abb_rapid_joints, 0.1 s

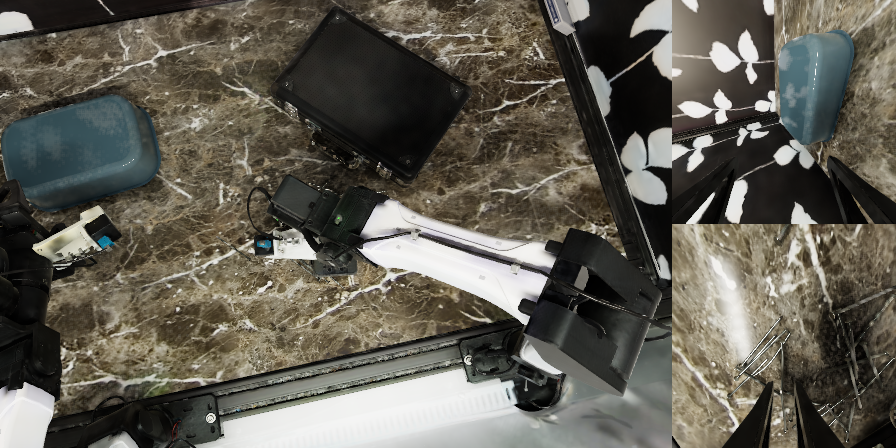R joints 49 106 70 -46 -4 -33, 226 -17 33, 4 16 -99, 99 -13 2, 22. L joints 15 61 28 7 7 95, 341 370 155, 89 10 -45, -44 -4 -89, 92. Camera 126 -9 747, 19 -5 -98, -20 -98 1
T_ROB_R: MoveAbsJ [49.4,106.0,70.2,-45.6,-3.9,-32.8], vmax, fine, tool0;
T_ROB_R: g_MoveTo 22.0;
T_ROB_L: MoveAbsJ [15.3,61.2,28.0,7.1,7.4,94.6], vmax, fine, tool0;
T_ROB_L: g_MoveTo 91.6;

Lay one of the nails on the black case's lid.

T_ROB_R: MoveAbsJ [49.4,108.5,68.6,-43.7,-3.6,-32.3], vmax, fine, tool0;
T_ROB_R: g_MoveTo 21.5;
T_ROB_L: g_MoveTo 92.0;
